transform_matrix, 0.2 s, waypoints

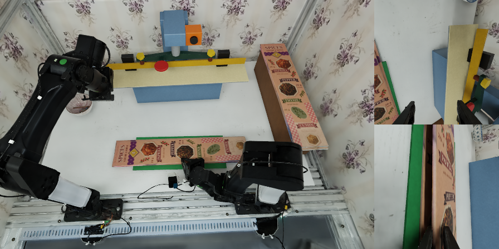R 168 -25 34, 71 54 -46, 54 0 84, 11. L 348 220 276, 51 -1 -86, 86 0 51, 49. Camera -145 -25 840, 52 -2 -86, -4 -100 0
right matrix: -0.452 0.543 0.708 0.168 0.844 0.002 0.537 -0.025 0.290 0.840 -0.459 0.034; gripper: 0.011
left matrix: 0.002 0.862 0.507 0.348 1.000 0.005 -0.012 0.220 -0.013 0.507 -0.862 0.276; gripper: 0.049

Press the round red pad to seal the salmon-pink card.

right matrix: -0.440 0.608 0.661 0.170 0.833 0.002 0.553 -0.019 0.334 0.794 -0.507 0.030; gripper: 0.019
left matrix: 0.000 0.865 0.502 0.348 1.000 0.006 -0.011 0.220 -0.013 0.502 -0.865 0.276
